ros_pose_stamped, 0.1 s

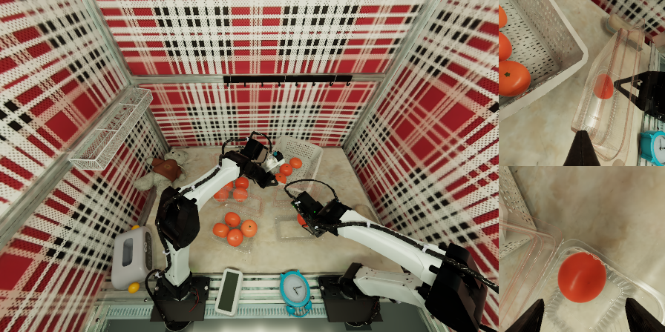R 233 -204 109, 43 -22 -88, -79 -55 -26, 78. L 346 -55 199, 0 -73 -68, -86 -35 38, 0. Camera -51 54 796, 64 0 -77, -1 -100 0
right_pose: {position: {x: 0.2332, y: -0.2041, z: 0.1093}, orientation: {x: -0.845, y: 0.472, z: -0.249, w: 0.012}}
right_gripper: {position: 0.0778}
left_pose: {position: {x: 0.3455, y: -0.0550, z: 0.1987}, orientation: {x: 0.798, y: -0.450, z: 0.196, w: 0.349}}
left_gripper: {position: 0.0000}

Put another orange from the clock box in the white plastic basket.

right_pose: {position: {x: 0.2377, y: -0.2129, z: 0.1085}, orientation: {x: -0.834, y: 0.477, z: -0.279, w: -0.003}}
right_gripper: {position: 0.0767}
left_pose: {position: {x: 0.3457, y: -0.0550, z: 0.1987}, orientation: {x: 0.798, y: -0.449, z: 0.197, w: 0.349}}
